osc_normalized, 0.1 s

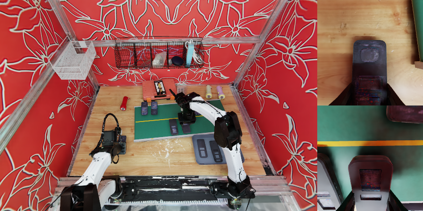R 368 -93 56, -4 -2 -100, 9 -100 2, 47. L 232 312 26, 47 0 -88, -1 -100 0, 47. Camera -99 63 864, 61 2 -79, 0 -100 -2

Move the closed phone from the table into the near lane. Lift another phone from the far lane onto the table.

[0.003, -0.001, -0.020, 0.000, -0.008, 0.012, 0.92, 0.000, 0.000, -0.010, 0.000, 0.000, 0.000, 0.95]
